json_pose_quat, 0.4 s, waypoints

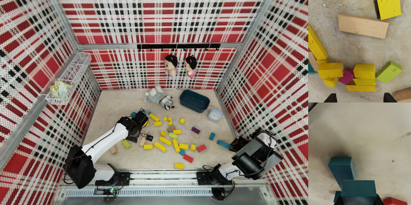R 168 -452 60, 24 23 -94, -82 57 -7, 29. L 231 179 125, 28 7 -96, -92 31 -24, 51. Camera -119 52 888, 63 0 -78, 0 -100 -1
{"right": {"position": [0.168, -0.452, 0.060], "rotation": [0.164, -0.462, 0.871, 0.046], "gripper": 0.029}, "left": {"position": [0.231, 0.179, 0.125], "rotation": [0.135, -0.584, 0.799, -0.052], "gripper": 0.051}}

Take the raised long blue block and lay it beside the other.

{"right": {"position": [0.158, -0.439, 0.051], "rotation": [0.156, -0.456, 0.873, 0.081], "gripper": 0.017}, "left": {"position": [0.200, 0.235, 0.075], "rotation": [0.103, -0.380, 0.919, 0.039]}}
